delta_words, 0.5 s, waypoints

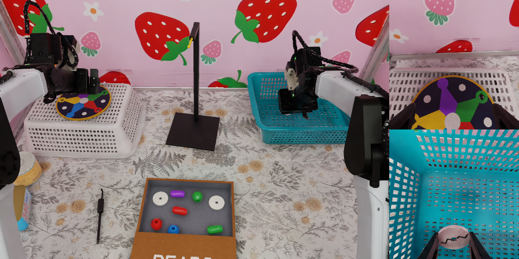R 282 630 687, -2 85 53, 100 -1 6, 39. L -327 543 704, 4 64 77, 100 0 -5, 94. Camera 714, 0 73 69, 100 0 0

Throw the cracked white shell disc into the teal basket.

R right 1 up 8 away 11 tipaway 3 cw 1 close 6 L right 0 tipaway 0 open 1
